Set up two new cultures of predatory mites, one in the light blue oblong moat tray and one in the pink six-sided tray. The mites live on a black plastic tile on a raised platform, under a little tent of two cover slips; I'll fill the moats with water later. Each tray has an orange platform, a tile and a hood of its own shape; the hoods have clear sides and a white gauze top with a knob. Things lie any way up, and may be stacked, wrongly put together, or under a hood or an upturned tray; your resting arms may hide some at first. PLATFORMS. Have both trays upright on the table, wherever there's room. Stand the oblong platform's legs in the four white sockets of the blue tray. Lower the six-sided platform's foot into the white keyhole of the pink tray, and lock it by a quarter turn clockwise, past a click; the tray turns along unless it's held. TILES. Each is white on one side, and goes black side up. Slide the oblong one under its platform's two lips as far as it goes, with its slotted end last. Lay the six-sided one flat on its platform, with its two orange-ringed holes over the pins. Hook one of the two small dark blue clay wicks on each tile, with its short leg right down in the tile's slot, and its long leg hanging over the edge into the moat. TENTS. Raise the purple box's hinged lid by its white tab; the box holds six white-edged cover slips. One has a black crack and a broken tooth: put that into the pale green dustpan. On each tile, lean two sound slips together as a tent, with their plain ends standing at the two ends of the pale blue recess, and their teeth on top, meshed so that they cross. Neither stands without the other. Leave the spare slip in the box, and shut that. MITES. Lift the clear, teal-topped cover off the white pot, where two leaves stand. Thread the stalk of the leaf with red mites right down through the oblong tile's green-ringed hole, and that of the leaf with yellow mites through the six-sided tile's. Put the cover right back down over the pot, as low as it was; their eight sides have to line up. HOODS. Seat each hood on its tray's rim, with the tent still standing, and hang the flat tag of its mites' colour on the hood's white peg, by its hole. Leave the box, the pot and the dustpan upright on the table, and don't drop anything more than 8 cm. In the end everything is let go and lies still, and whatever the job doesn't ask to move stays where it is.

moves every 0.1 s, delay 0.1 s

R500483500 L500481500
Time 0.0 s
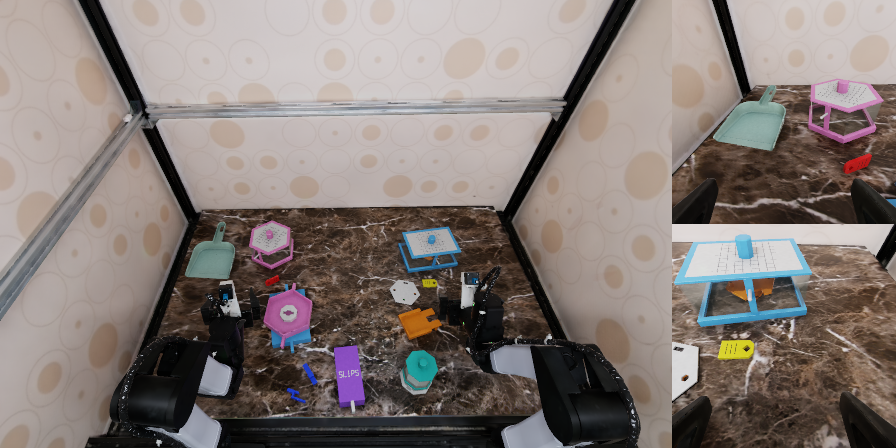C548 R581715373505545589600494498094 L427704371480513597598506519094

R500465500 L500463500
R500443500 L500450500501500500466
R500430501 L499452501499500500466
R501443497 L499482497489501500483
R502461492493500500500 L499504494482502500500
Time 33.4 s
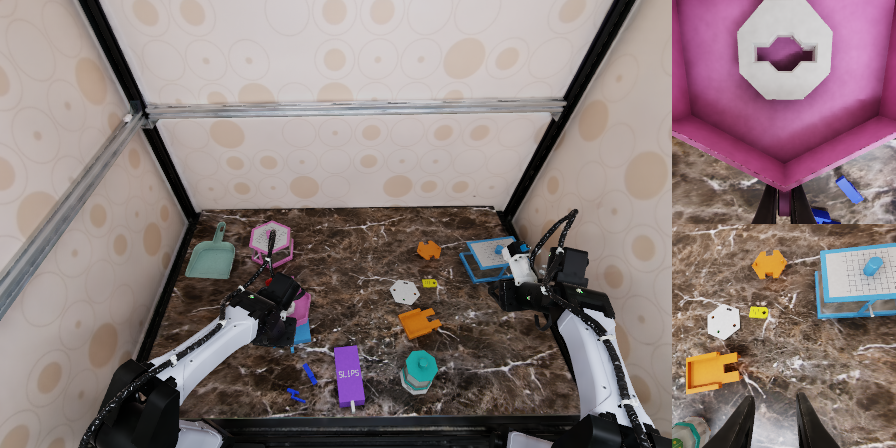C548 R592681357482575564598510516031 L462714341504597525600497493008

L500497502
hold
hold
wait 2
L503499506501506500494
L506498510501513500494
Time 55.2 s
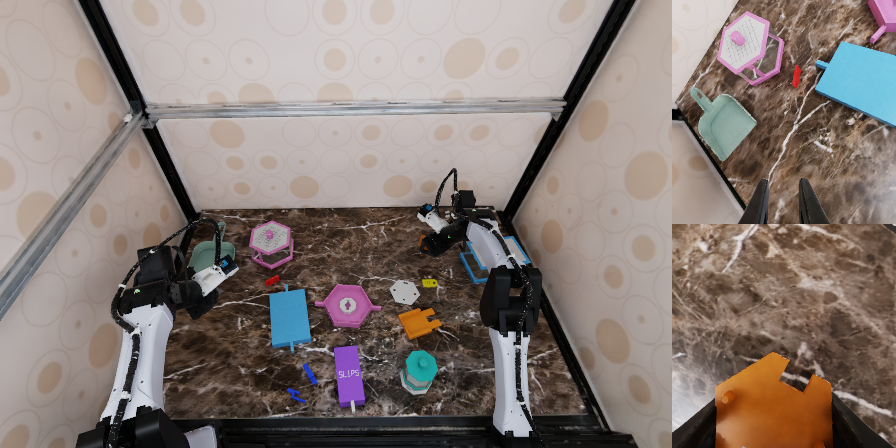C548 R571717417469585542577497563071 L426684363525577559563533430019

R464486472501480500490
R456482469502476501490
R463481475503479501490
R463482474503478502490
R464484471502478502490
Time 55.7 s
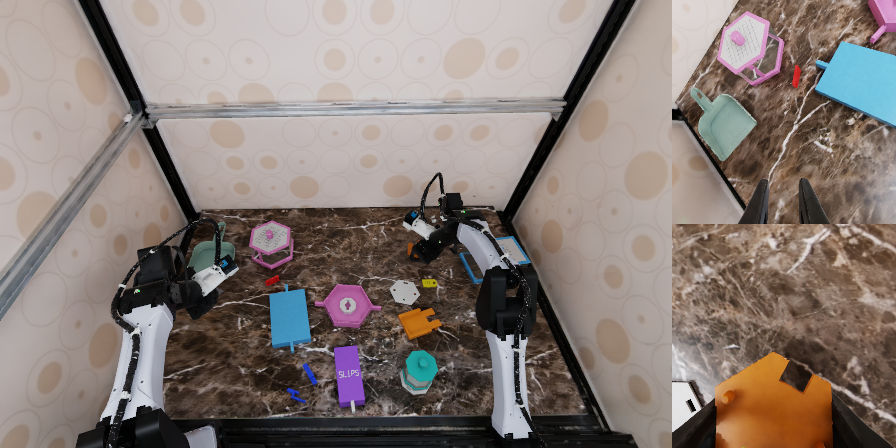C548 R560715409463586535564497577071 L426684363525577559563533430019

R470486473501481502490
R466486470501479502490
R463485468501477502490
R468486471501480502490
R465486469500479502490
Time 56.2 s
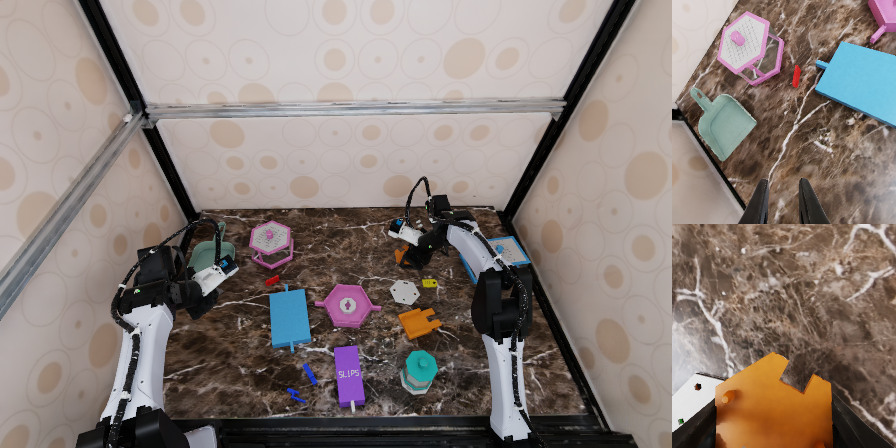C548 R550714401456586526545496589071 L426684363525577559563533430019

R464486466500477503490
R470486470500480503490
R467485468500479503490
R464484467501478503490
R469483471501480503490
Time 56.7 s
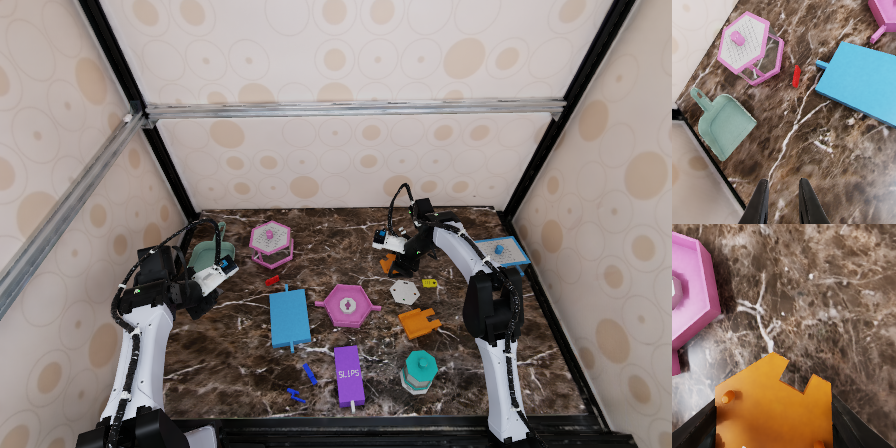C548 R539713392452587514524497597071 L426684363525577559563533430019

R466483470501479503490
R465483469501478503490
R471487472500481503490
R468494468498479503490
R467499466497478502490
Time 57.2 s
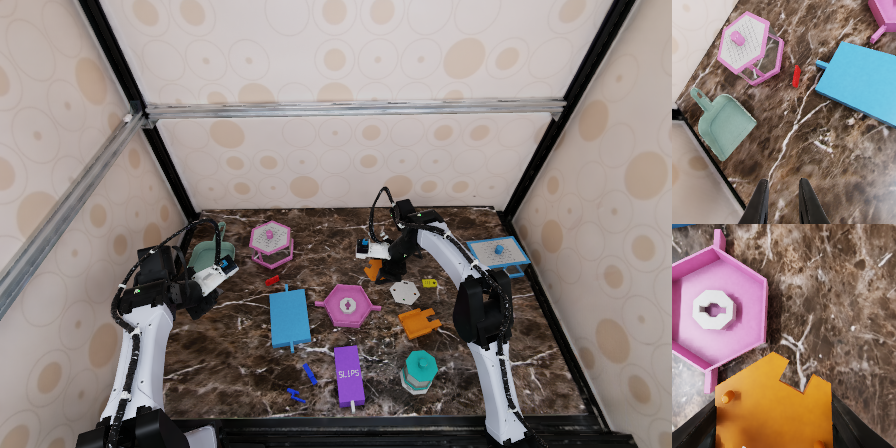C548 R528710385450586505501494600071 L426684363525577559563533430019

R472502470497481502490
R471511467495480501490
R473518467494481500490
R475519470494482500490
R481515474494486501490
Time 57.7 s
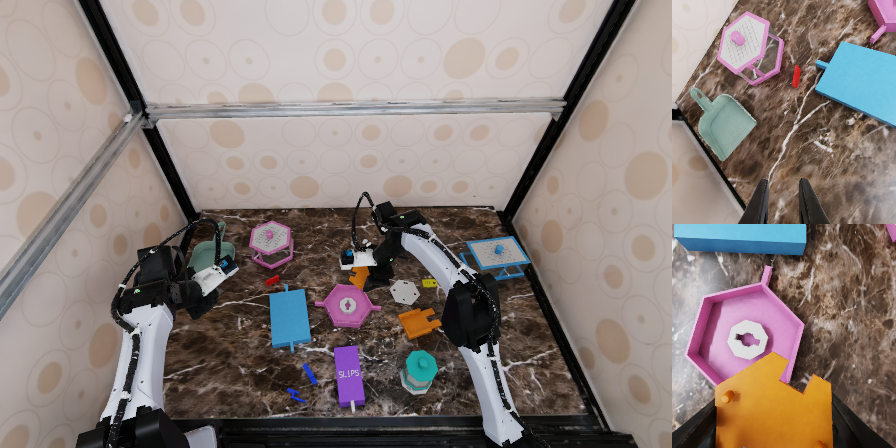C548 R518708377449586496479492597071 L426684363525577559563533430019

R484513477494488501490
R487512480495490501490
R488514481495490501490
R488515481494491501490
R489515481494491500490
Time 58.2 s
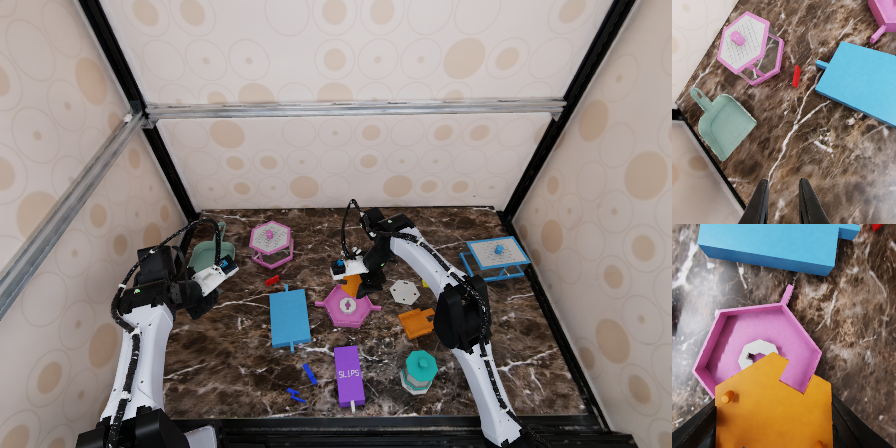C548 R513710373450586490468492594071 L426684363525577559563533430019

R490514483494492500490
R490512483494492500490
R491512482494493500490
R492512483494494500490
R495511484494495500490
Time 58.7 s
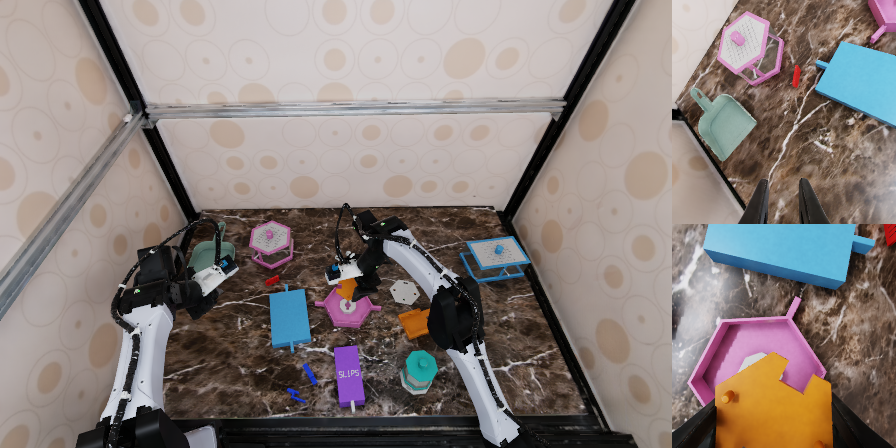C548 R510712372451586488462491592071 L426684363525577559563533430019

R497511485494496500490
R498511487494496500490
R499511487493497500490
R499511487493497500490
R499510488494498500490
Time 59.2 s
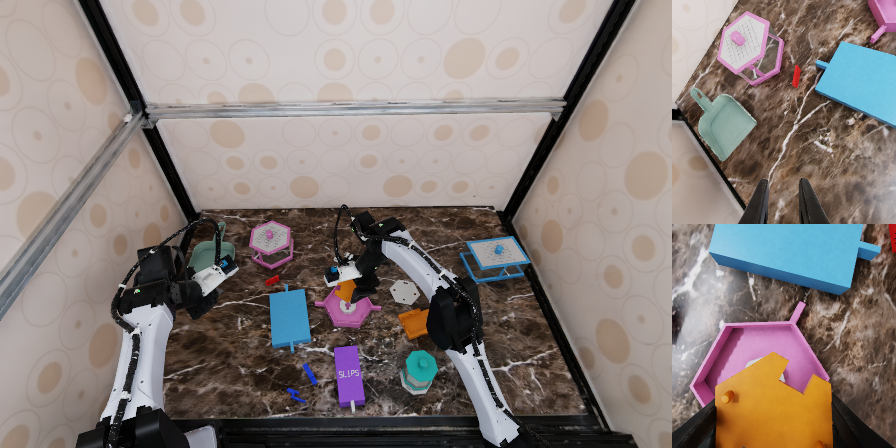C548 R509713371451586486460492591071 L426684363525577559563533430019

R499507491496498500490
R499503494
R499501497
hold
hold
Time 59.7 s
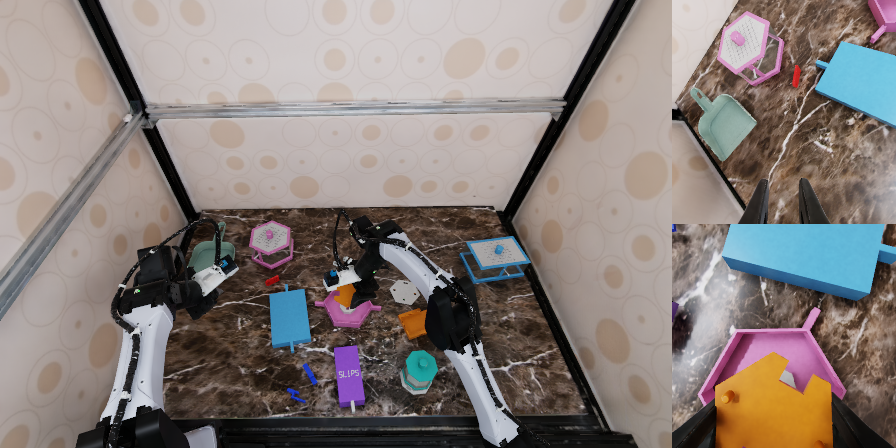C548 R509714368451585481458496591071 L426684363525577559563533430019

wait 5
R500499502
R500503502
R500506502
R501509501
R501508502
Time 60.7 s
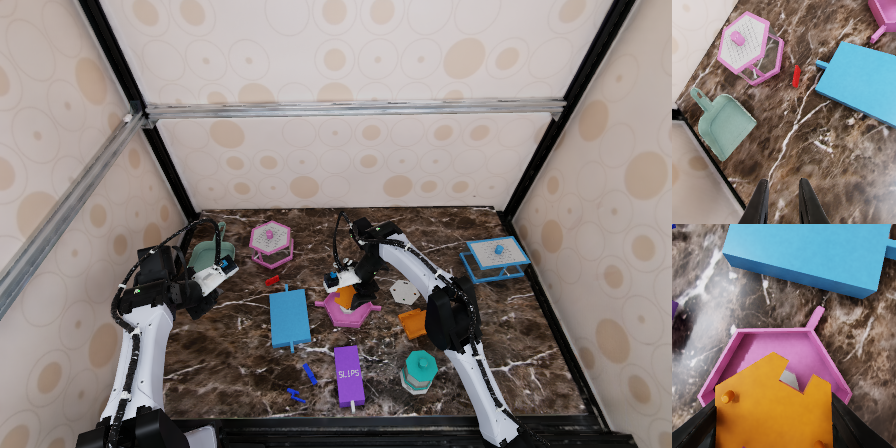C548 R509716368451585480458497591071 L426684363525577559563533430019

R500506503
R500504504
R500502504502501502490
R500499504
R500494505502501502490
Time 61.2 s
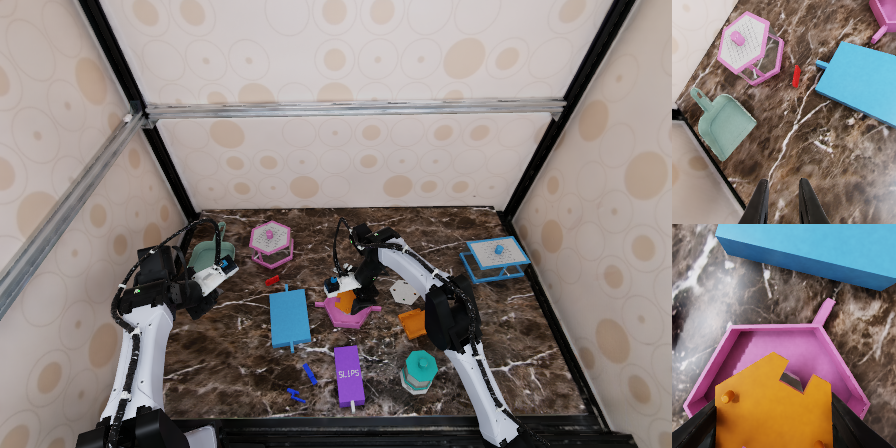C548 R509722367452585479458499591071 L426684363525577559563533430019

R500491505502501502490
R500490504
R500490504
R500491504
R499491504
R499491503
R498491503
R499492502
R499493501
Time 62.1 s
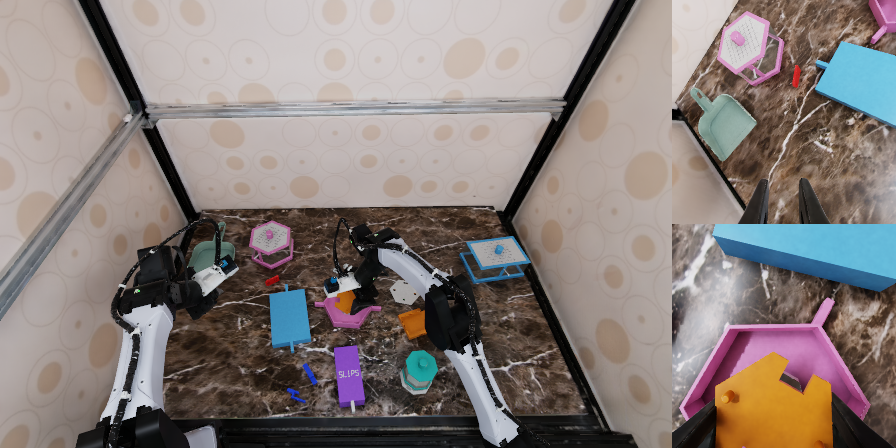C548 R509721367451585479458498591071 L426684363525577559563533430019

R500495501
R500497500
hold
hold
hold
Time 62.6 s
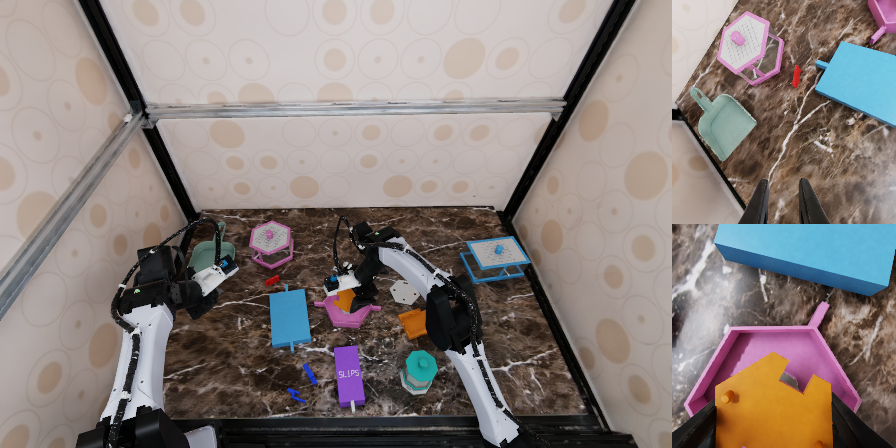C548 R509720368450584480458496591071 L426684363525577559563533430019

hold
R501501499
R502500499
R502500499
R502502499
R502503499
R502504499
R502504499
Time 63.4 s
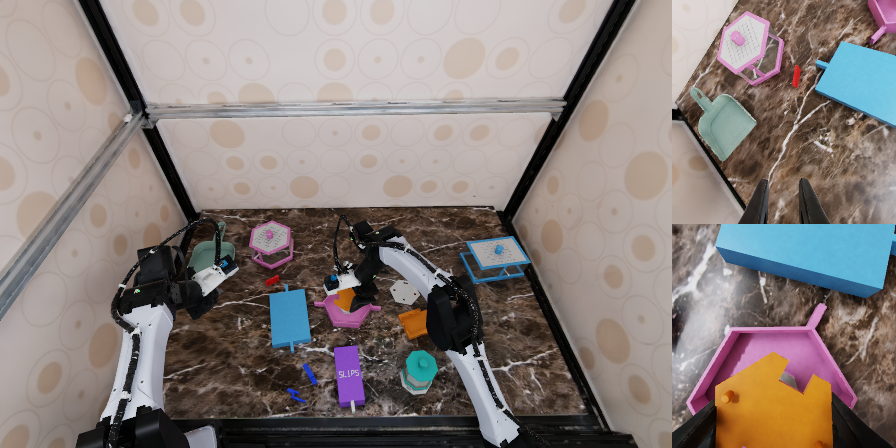C548 R509719368450584481458495590071 L426684363525577559563533430019

R502504499
R502504499
R501503500
R501502500
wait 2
R500504500
R500507499499500499490
R500509499
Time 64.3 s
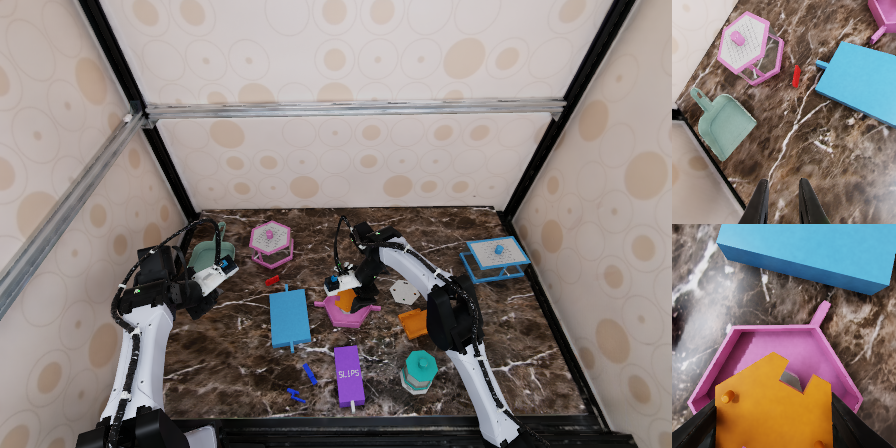C548 R509720367450585480458496591071 L426684363525577559563533430019

R501510499498500498490
R500513500499500499490
R498515500
R498515500
R499512500
R499511500
